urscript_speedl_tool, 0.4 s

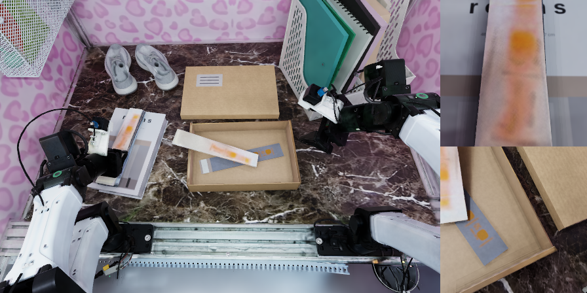R 197 550 365, -59 71 38, 41 -13 90, 89. L -317 643 345, 13 71 70, 98 0 -18, 42. Camera 713, -4 87 49, 100 4 0

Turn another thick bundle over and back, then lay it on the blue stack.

speedl(in_tool([0.000, 0.000, 0.000, 0.00, 0.00, 0.00]), a=5) # right
rq_move(0) # right
speedl(in_tool([-0.002, 0.000, 0.002, 0.00, -0.01, -0.01]), a=5) # left
rq_move(61) # left
